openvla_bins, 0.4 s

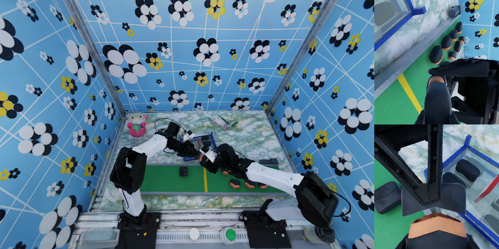R 96 197 838, -63 7 77, 57 -64 52, 52. L 47 163 830, 87 44 24, 43 -41 -81, 24. Camera 893, -1 -63 -77

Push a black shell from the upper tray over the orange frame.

127 126 127 128 128 128 106 128 128 127 128 129 127 31
